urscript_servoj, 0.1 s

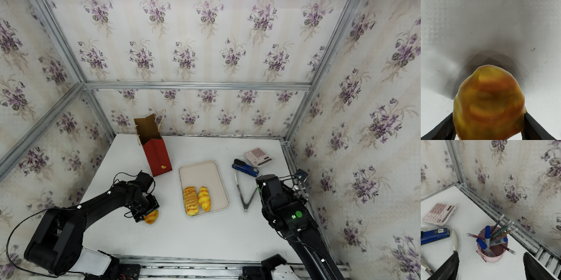R joints 19 52 59 -60 54 46, 227 -361 278, 62 -63 -46, -71 -71 0, 70. L joints -19 87 47 -46 7 -54, 232 206 30, 4 -13 -99, 59 -79 13, 62. Camera -87 -67 873, 68 0 -73, 1 -100 1
servoj([0.3397, 0.9108, 1.0374, -1.0549, 0.9492, 0.8017]) # right
rq_move(69) # right
servoj([-0.3251, 1.5104, 0.8252, -0.7961, 0.1256, -0.9483]) # left
rq_move(90) # left

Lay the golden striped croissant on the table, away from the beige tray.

rq_move(68) # right
rq_move(96) # left
